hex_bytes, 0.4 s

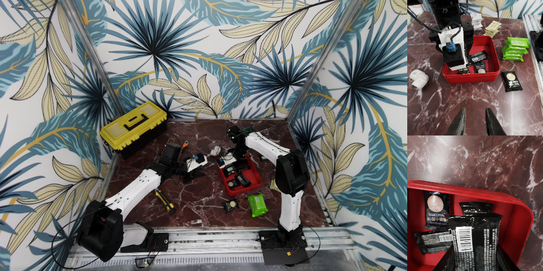R 172 819 446, -14 98 -11, -41 4 91, 42. L 8 720 360, 83 54 15, 19 -1 -98, 22. Camera 895, 2 78 62, 100 -2 0

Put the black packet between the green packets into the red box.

7FE7FE8008028007F2880800800800800800800BD9
